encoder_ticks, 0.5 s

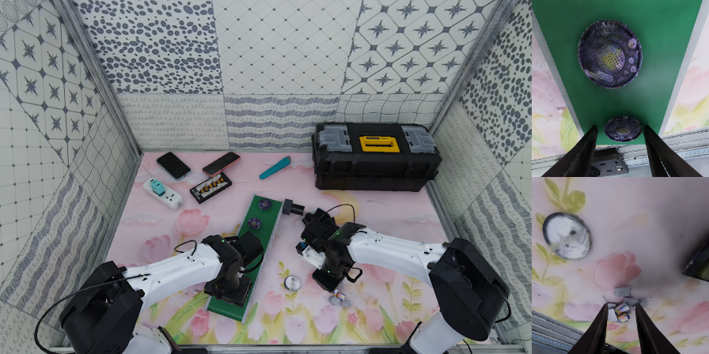R joints 42 94 56 -51 1 -4, 198 -120 41, 0 0 -100, 73 -69 0, 33. L joints -45 82 47 -56 -2 -24, 156 153 53, -2 2 -100, -34 -94 -1, 58. Camera -111 59 887, 64 0 -77, 0 -100 0
2527,3118,2682,1465,2060,1998,33,1533,2986,2586,1409,2025,1770,58

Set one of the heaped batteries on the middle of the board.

2523,3137,2661,1504,2060,1988,32,1531,2987,2582,1426,2023,1765,57
